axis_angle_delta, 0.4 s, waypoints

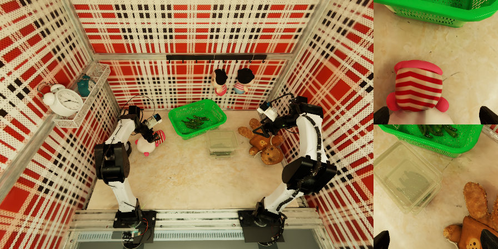R 368 -324 272, 39 51 -77, 73 -68 -9, 94. L 431 246 133, 31 -47 -83, -81 -59 3, 94. Camera -118 59 880, 64 -1 -77, -1 -100 1

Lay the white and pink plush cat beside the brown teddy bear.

right position: 0.4 -0.2 1.9; rotation: -0.37 -0.88 -0.29 4.8; gripper: 9.5
left position: 0.6 3.1 -0.9; rotation: 0.49 0.33 0.81 5.6; gripper: 9.5
